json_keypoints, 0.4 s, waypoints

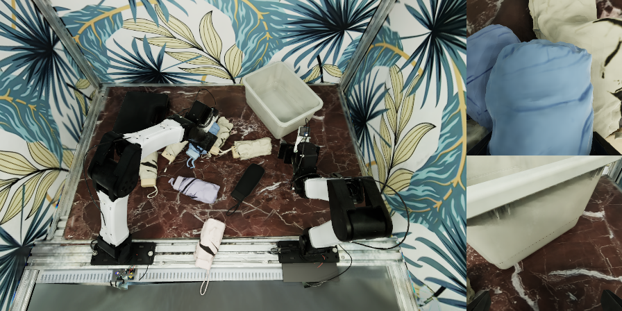R 377 -301 77, 89 -11 -44, -12 -99 2, 94. L 426 57 44, 41 -16 -90, -55 -83 -11, 77. Camera -98 -43 881, 47 -2 -88, -1 -100 1
{"right": {"points": [270.3, -288.0, 130.5, 383.6, -244.8, 76.1, 370.5, -358.0, 78.4]}, "left": {"points": [376.5, 75.3, 152.0, 398.9, 16.8, 38.9, 452.2, 96.5, 49.4]}}

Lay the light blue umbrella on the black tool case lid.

{"right": {"points": [270.4, -288.0, 130.5, 383.7, -244.8, 76.2, 370.5, -358.0, 78.5]}, "left": {"points": [376.6, 75.7, 152.0, 414.2, 39.8, 41.9, 437.0, 73.8, 46.3]}}
